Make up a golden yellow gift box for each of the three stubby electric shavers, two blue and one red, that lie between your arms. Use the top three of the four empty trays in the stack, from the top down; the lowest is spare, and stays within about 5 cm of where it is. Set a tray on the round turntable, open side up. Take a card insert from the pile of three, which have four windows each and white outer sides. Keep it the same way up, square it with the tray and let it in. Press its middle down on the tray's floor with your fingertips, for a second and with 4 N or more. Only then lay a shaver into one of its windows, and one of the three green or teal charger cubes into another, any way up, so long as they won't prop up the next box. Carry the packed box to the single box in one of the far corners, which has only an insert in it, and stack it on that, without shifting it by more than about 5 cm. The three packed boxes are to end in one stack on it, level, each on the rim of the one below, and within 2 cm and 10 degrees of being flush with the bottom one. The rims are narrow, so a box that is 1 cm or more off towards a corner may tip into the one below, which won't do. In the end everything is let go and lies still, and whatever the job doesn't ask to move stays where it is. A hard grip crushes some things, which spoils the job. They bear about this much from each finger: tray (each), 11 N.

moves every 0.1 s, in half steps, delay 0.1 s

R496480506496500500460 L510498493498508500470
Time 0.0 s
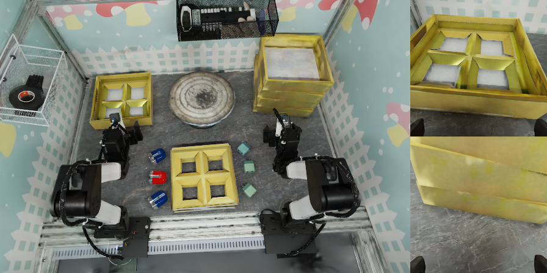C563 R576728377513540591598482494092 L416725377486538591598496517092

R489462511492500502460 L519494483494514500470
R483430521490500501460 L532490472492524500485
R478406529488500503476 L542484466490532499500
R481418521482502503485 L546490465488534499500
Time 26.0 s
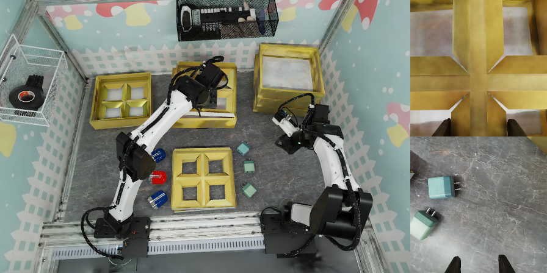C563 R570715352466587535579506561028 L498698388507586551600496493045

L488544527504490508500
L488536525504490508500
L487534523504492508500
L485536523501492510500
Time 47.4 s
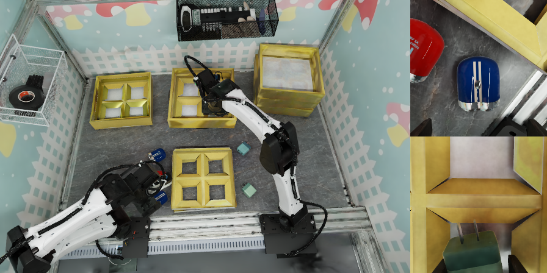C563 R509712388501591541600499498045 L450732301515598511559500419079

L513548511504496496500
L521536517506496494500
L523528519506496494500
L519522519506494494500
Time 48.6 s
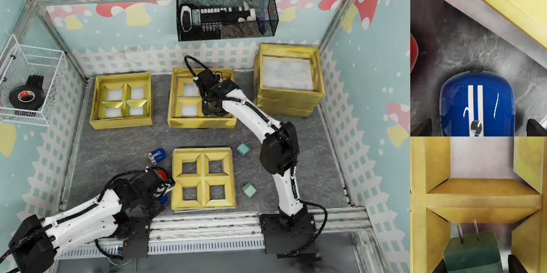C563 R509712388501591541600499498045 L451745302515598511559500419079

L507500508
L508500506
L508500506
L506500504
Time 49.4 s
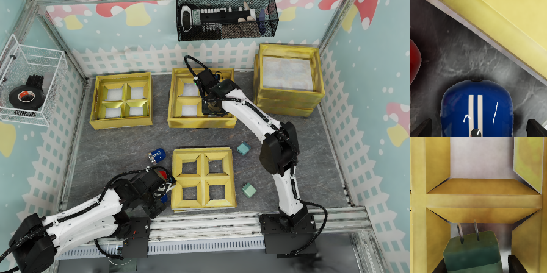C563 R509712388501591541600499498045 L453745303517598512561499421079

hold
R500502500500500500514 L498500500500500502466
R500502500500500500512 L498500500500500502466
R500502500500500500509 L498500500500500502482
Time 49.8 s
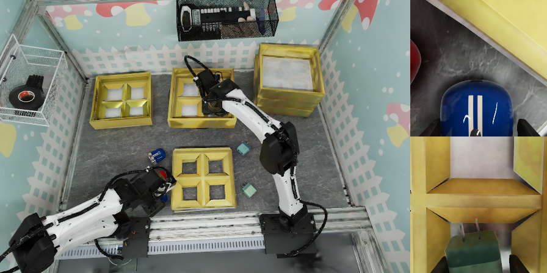C563 R509712388501591541600499498052 L453745303516598512561500421059

L498500500500502500491
L500500500500502500491
L500500500500502500491
R500480496
R499460490502500502500
R501430484 L498478498
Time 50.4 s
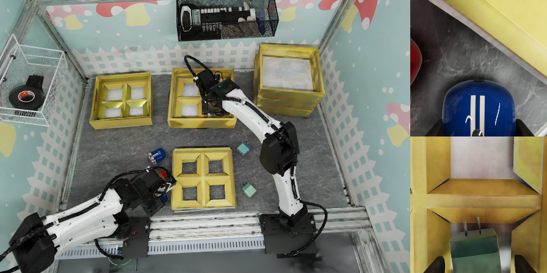C563 R508710388501591541600500498057 L453745303516598512561500421055

R505410476502500502500 L496456498
R520398471502500500500 L488420505500498500490
R534402468502502498500 L485390519502494496490
R562440476500504494500 L482394539504488496490
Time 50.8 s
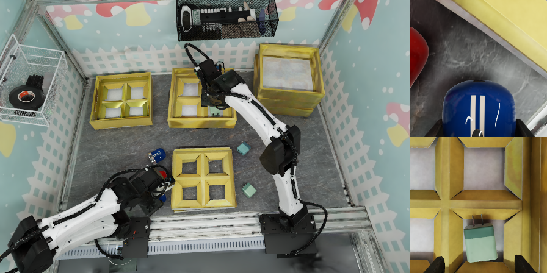C563 R508697388497589545600504498057 L452739304516598513561500421055

R585470491500506492500 L475414545500484498490
R600496504503506490500 L473432546498486498490
R579508513503506490500 L484454531496492498490
R569504522506504492500 L506450536500494494490
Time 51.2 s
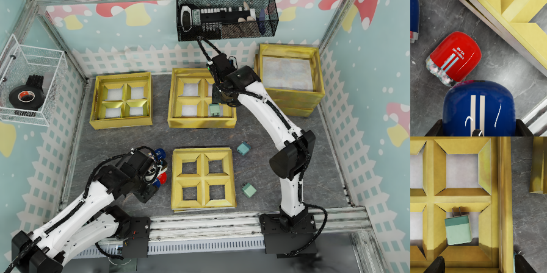C563 R520690386500589546600503495057 L448726313515597517571502430055

R564498530510502495500 L521444545502492492490
R578496531510504495500 L530430562507486490490
R567492526508504496500 L527444554507486490490
R565496524510504497500 L529446552507482490490
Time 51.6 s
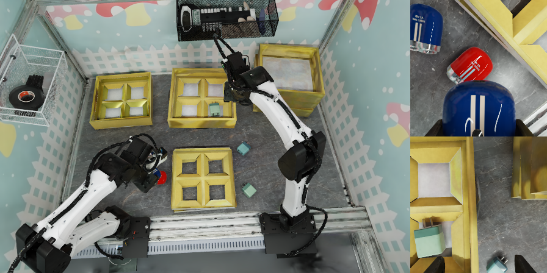C563 R531691389504587549600500492057 L450719319514597518574502432055

R565506520510502497500 L531444554507478488490
R577514519510502495500 L540434569509474489490
R563506520510502497500 L533444556509478491490
R552502535510500499500 L531446556508478493490
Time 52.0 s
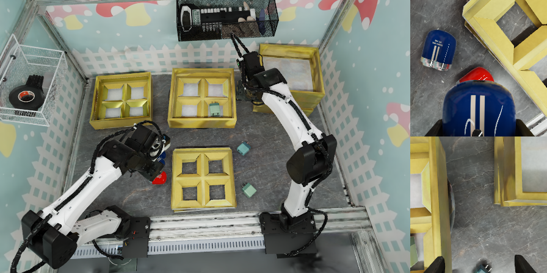C563 R544692392508585552599498488057 L455712329516597521580500440055

R543502549510498501500 L530444560510476493490
R550508559508498500500 L538434570510474493490
R541514549 L529446556510478493490
R526518560 L527448556510478495490
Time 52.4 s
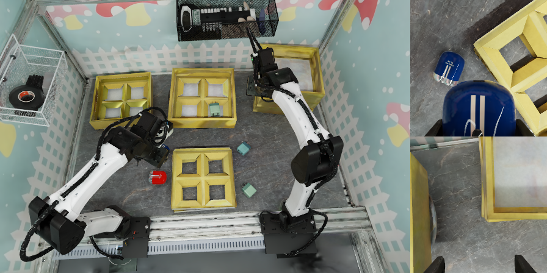C563 R553690398509582556599499486057 L460705338516595525586500448055

R510520573498494502500 L525448558508476494490
R509520587496494502500 L534438572510474495490
R512526561494496502500 L527448558510478495490
R512538537490496499500 L525452556510478497490
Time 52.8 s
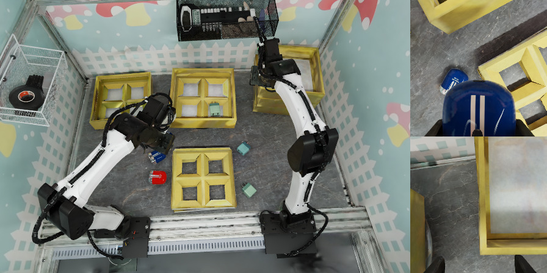C563 R554689409508580559599500487057 L464700346515594529590500456055

R505546520488496499500 L525454558508476496490
R502546528490496501500 L532448574510472497490
R503544524490498501500 L524458560508478496490
R505540516490498501500 L525464558508476496490
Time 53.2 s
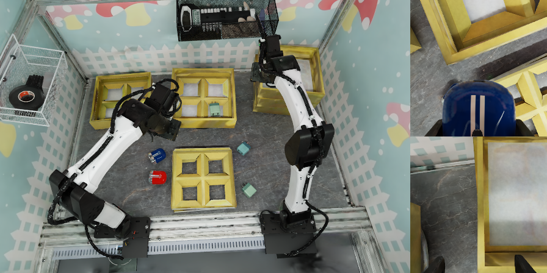C563 R555690413507581559599500488057 L468694356513593534594500465055

R502534508492498500500 L524466562508476498490
R500528504492498500500 L533464578510472497490
R500528504492498500500 L526472562510478497490
R500528504494498502500 L522484559510476499490
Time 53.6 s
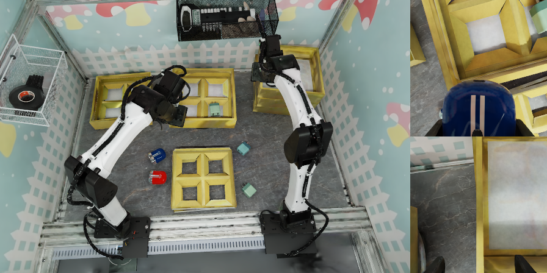C563 R556692414507581558599500488057 L473691366510592537597499475055

R502526504494498502500 L524488564510474499490
R502522502 L533488582512472499490
R502516502 L526492566510478499490
R500512500 L520508559508478498490
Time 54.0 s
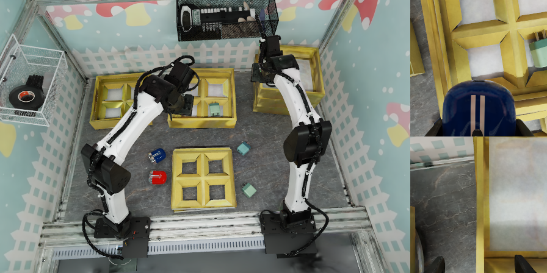C563 R556694414506582556599500489057 L478691376507591541599499485055

R498506498 L519520557510478499490
L524522568512476499490
L521540555512480499490
L516544541512486497490
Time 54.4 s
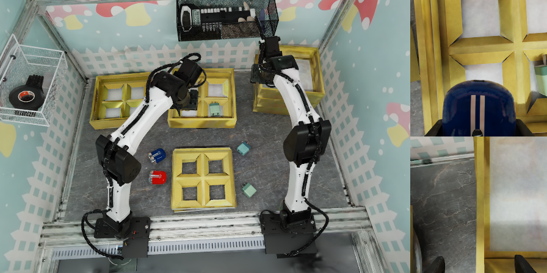C563 R556695414506583555599500489057 L481697384502591541600501494055

R500496502 L509528525512492497490
R500496502 L507520520512494497490
R500494502 L509502523516494493490
R500494502 L507502520516496495490
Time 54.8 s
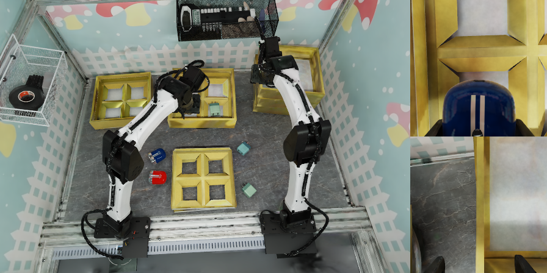C563 R556696414506583555599500489057 L481708386499592540600502497055

R500494502 L505492516514496495490
R500494502 L507480516516496493490
R500496502 L507476516516496493490
R500496502 L505480512516496495490
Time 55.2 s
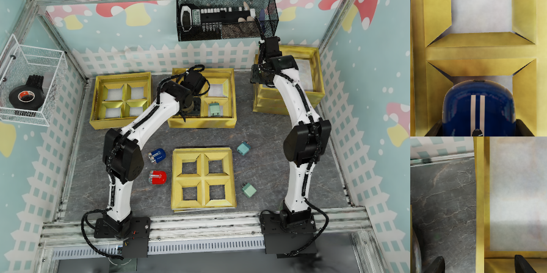C563 R556696414506583555599500489057 L482712386499592540600502497055

R500496500 L503482510514496495490
L503484510512496495490
L503484510512496495490
L503482510510496495490
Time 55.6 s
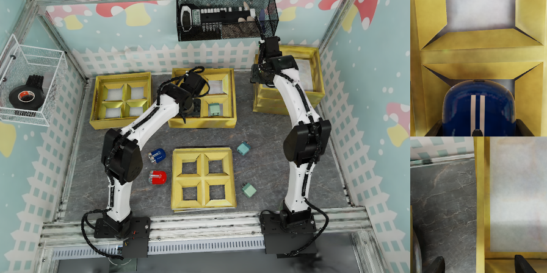C563 R556696414506583555599500489057 L482713387500591542600501497055

L504482508510496497490
L504482508510496497490
L504482508508498496490
L504484508508498496490
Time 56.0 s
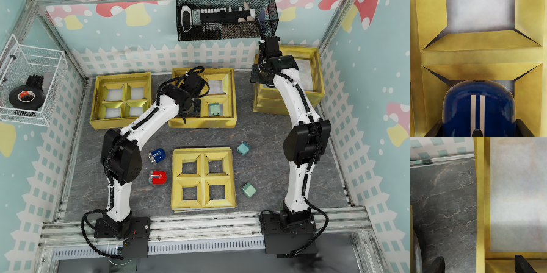C563 R556696414506583555599500489057 L482713387500590543600501498055

L502482508508498496490
L502484506508498498490
L502484504506498498490
L500486502
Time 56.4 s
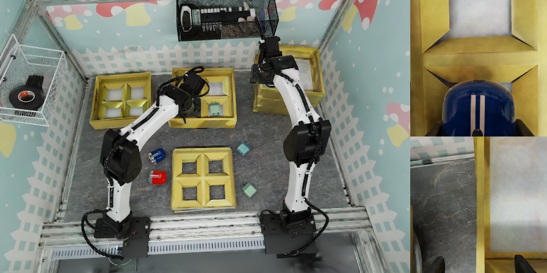C563 R556696414506583555599500489057 L482712388501589545600500498055

L500492502
L498492502
R500496500 L500492502
R500496500 L500492500
R500496500 L500494500
L500494500
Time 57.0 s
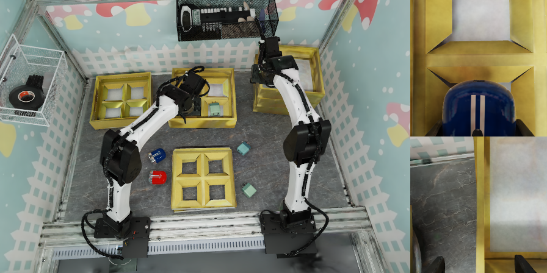C563 R556696414506583555599500489057 L482712388501589546600500499055

hold
R500496500
hold
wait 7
R502512508500502500472 L500500500500500500514
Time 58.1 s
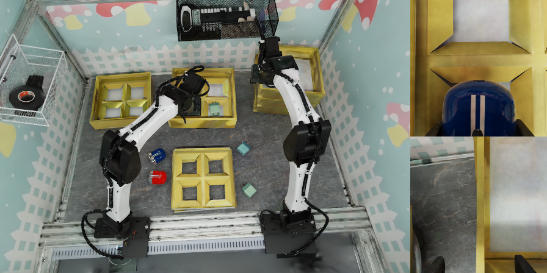C563 R556696414506583555599500489057 L482711388501589546600500499055

R503528516500502500472 L500500500500500500512
R504548526500502500485 L500478496500500500508
R506570534 L501454488
R508584535 L499428482
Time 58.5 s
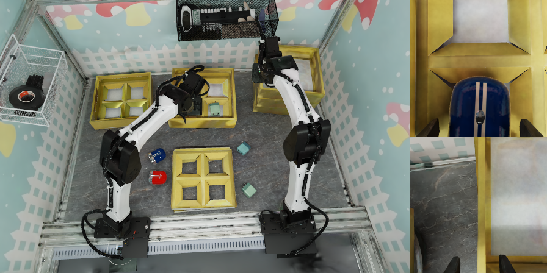C563 R556696416506582558599501489029 L482709388501588547600499499066

R508588537 L496416474
R506584530494500498500 L492436469496500504500
R504584528492500498500 L488446463492508507500
R504584526492500498500 L487454457489518509500
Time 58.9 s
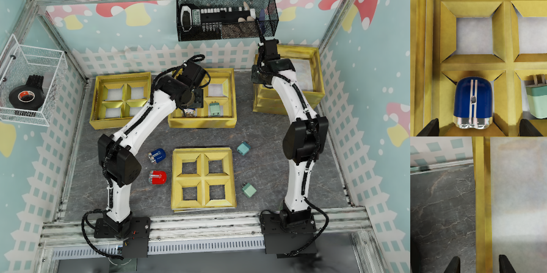C563 R556702420506581558599501488029 L484694386504586550600497498066

R505572522492500498500 L490474459489534513500
R505564514492500498500 L496494460489546513500
R506554508492500500500 L500510462489556513500
R504550506492500500500 L504522466489562513500
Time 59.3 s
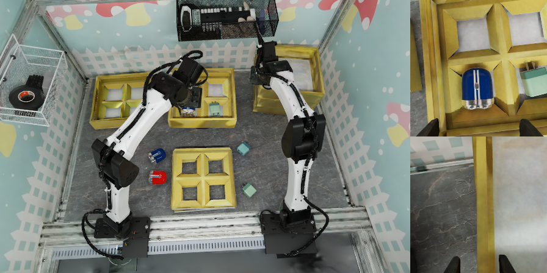C563 R556705422506581558599501488029 L483688383506587550599501486066

R506550504492500498500 L508526472491564513500
R504552502490500497500 L511522479495566510500
R504548502490498497500 L509518485498564508500
R502536502492498500500 L507512486498564506500
